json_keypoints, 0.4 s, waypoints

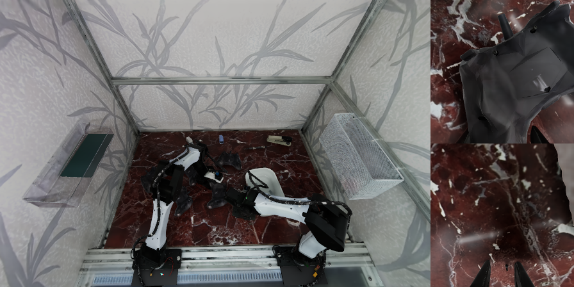R 181 -74 25, 15 1 -99, -23 -97 -4, 21. L 337 71 26, -33 -45 -83, -85 53 5, 52. Camera -82 64 912, 62 -2 -79, -2 -100 0
{"right": {"points": [162.2, -74.4, 143.6, 185.3, -53.6, 25.8, 175.8, -93.9, 24.2]}, "left": {"points": [377.4, 125.7, 124.8, 307.0, 90.4, 27.4, 367.6, 52.5, 23.6]}}

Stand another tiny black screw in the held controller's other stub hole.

{"right": {"points": [161.6, -72.3, 134.8, 180.9, -59.5, 16.0, 174.7, -90.9, 15.9]}, "left": {"points": [377.2, 124.9, 121.8, 298.1, 94.6, 25.1, 376.3, 46.0, 20.3]}}
